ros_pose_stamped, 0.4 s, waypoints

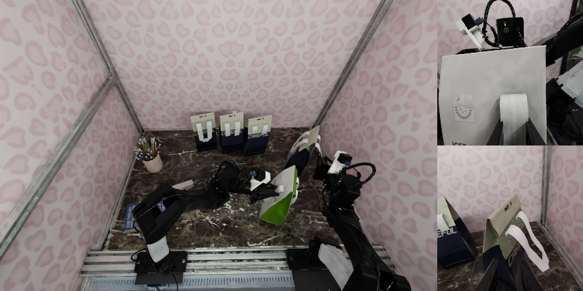R 331 -371 245, 99 -9 -4, -10 -99 -13, 23. L 191 -142 239, -17 -99 -1, -99 17 1, 23. Camera -103 70 877, 63 0 -77, -2 -100 -1
right_pose: {position: {x: 0.3307, y: -0.3706, z: 0.2448}, orientation: {x: -0.718, y: 0.081, z: -0.691, w: 0.015}}
right_gripper: {position: 0.0227}
left_pose: {position: {x: 0.1913, y: -0.1420, z: 0.2391}, orientation: {x: 0.462, y: -0.540, z: 0.449, w: 0.541}}
left_gripper: {position: 0.0234}

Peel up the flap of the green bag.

right_pose: {position: {x: 0.3125, y: -0.3123, z: 0.2340}, orientation: {x: -0.723, y: -0.019, z: -0.683, w: 0.103}}
right_gripper: {position: 0.0000}
left_pose: {position: {x: 0.1852, y: -0.0816, z: 0.2377}, orientation: {x: 0.466, y: -0.539, z: 0.467, w: 0.524}}
left_gripper: {position: 0.0000}
